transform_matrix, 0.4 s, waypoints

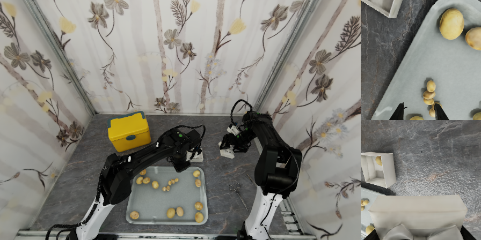R 391 -296 116, 2 43 -90, 0 -90 -43, 72. L 296 -47 93, 1 -1 -100, -87 -50 0, 32. Camera -44 -50 803, 68 0 -73, 1 -100 1
right matrix: 1.000 0.002 0.016 0.391 -0.004 -0.905 0.426 -0.296 0.015 -0.426 -0.904 0.116; gripper: 0.072
left matrix: 0.495 -0.869 0.011 0.296 -0.869 -0.495 -0.013 -0.047 0.017 -0.003 -1.000 0.093; gripper: 0.032

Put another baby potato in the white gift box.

right matrix: 1.000 0.003 0.016 0.391 -0.005 -0.904 0.428 -0.296 0.016 -0.428 -0.904 0.116; gripper: 0.069
left matrix: 0.471 -0.882 -0.017 0.279 -0.882 -0.471 0.015 -0.032 -0.021 0.008 -1.000 0.110
